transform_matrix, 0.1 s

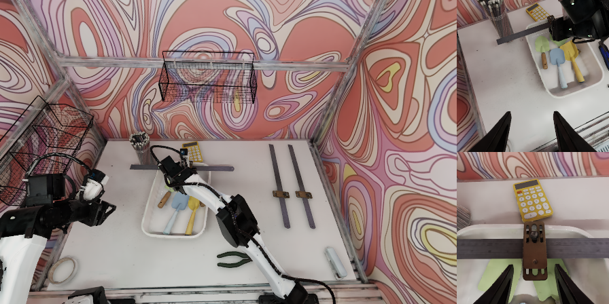R 497 72 84, 71 -3 -70, -3 -100 1, 57. L 258 288 256, 56 -24 -79, -38 -92 1, 59. Camera -77 -74 910, 64 -4 -76, -3 -100 3
right matrix: 0.704 -0.033 0.710 0.497 -0.017 -0.999 -0.029 0.072 0.710 0.008 -0.704 0.084; gripper: 0.057
left matrix: 0.735 -0.383 0.559 0.258 -0.302 -0.924 -0.237 0.288 0.607 0.005 -0.794 0.256; gripper: 0.059

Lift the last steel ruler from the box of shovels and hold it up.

right matrix: 0.705 -0.032 0.708 0.497 -0.017 -0.999 -0.028 0.073 0.709 0.008 -0.706 0.082
left matrix: 0.736 -0.383 0.559 0.258 -0.302 -0.924 -0.235 0.288 0.606 0.005 -0.795 0.256; gripper: 0.060
